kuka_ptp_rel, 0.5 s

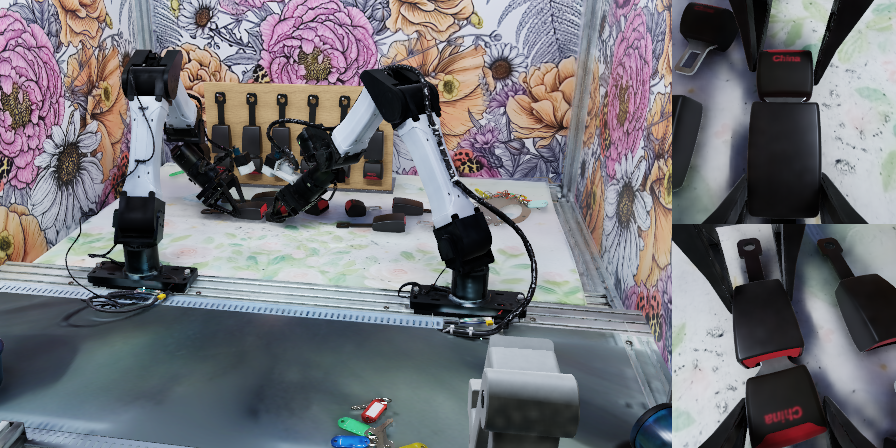R joints 46 125 78 1 -20 -20, 340 118 29, 21 68 -70, 96 -29 1, 53. L joints 6 121 74 -53 45 103, 347 222 28, -4 -71 -70, -100 6 0, 47. Camera -1079 -254 595, 91 16 -38, 17 -99 0

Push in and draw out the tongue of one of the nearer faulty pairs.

R: PTP_REL {A1 0.26, A2 -0.06, A3 0.29, A4 -0.49, A5 -0.17, A6 -0.14}
R: GRIP(13.3)
L: PTP_REL {A1 -0.48, A2 0.01, A3 -0.04, A4 0.17, A5 0.18, A6 0.14}
L: GRIP(2.3)
